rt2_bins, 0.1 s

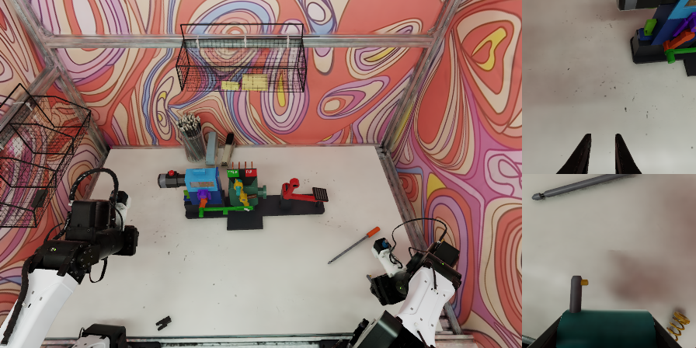R 153 -392 67, 30 10 -95, 32 -95 0, 67. L 253 285 181, 61 -4 -79, -8 -100 -1, 22. Camera -129 -56 880, 64 0 -77, -1 -100 0

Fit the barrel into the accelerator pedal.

0 135 128 131 126 130 123 107 128 128 128 128 128 128 194
